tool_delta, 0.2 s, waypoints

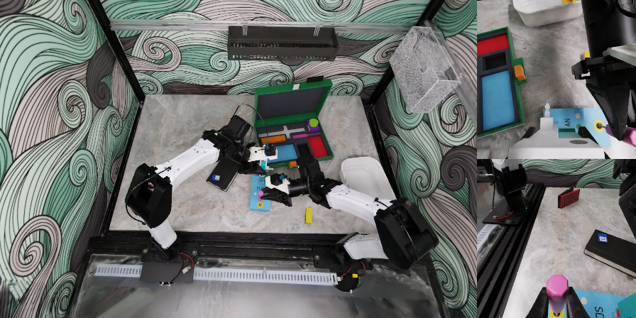R 79 828 340, -92 38 -4, -5 0 100, 17. L 79 784 424, 72 69 -6, -12 4 -99, 39. Camera 956, -1 86 51, 100 1 0

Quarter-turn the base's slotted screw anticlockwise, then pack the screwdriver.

R550516449494494495484 L494496499502498497487
